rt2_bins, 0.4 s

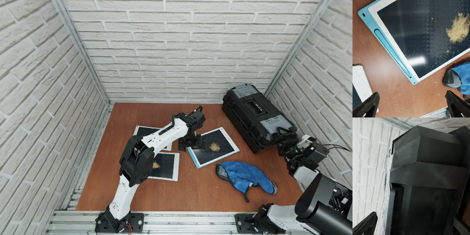R 357 -467 162, 97 1 -26, -24 -34 -91, 93. L 311 -32 93, -4 -26 -96, -7 -96 27, 91. Camera -53 65 800, 64 0 -77, 1 -100 1

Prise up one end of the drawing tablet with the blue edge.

0 86 133 119 133 150 120 33 128 128 128 128 128 128 4
